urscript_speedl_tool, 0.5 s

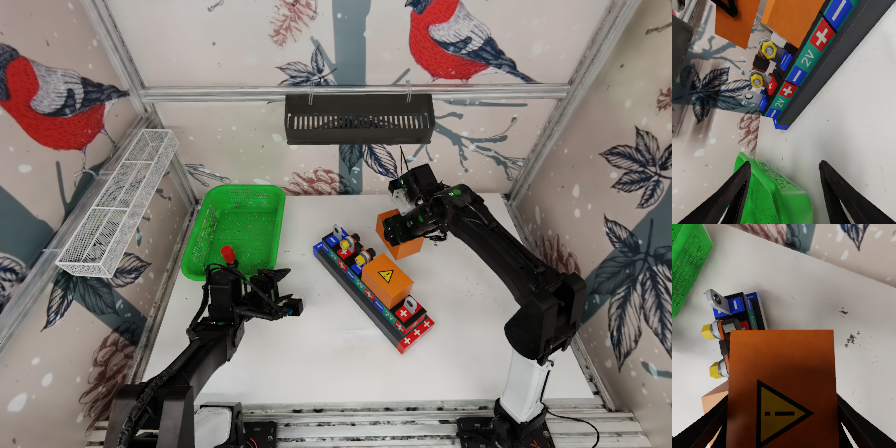R 164 674 536, -21 88 43, 91 2 41, 72. L -123 754 428, 62 40 68, 8 82 -56, 66. Camera 887, 0 77 64, 100 0 0

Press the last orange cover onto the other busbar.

speedl(in_tool([0.037, -0.097, 0.027, 0.11, 0.01, -0.21]), a=5) # right
rq_move(169) # right
speedl(in_tool([0.035, 0.054, 0.025, 0.08, 0.26, 0.13]), a=5) # left
rq_move(70) # left
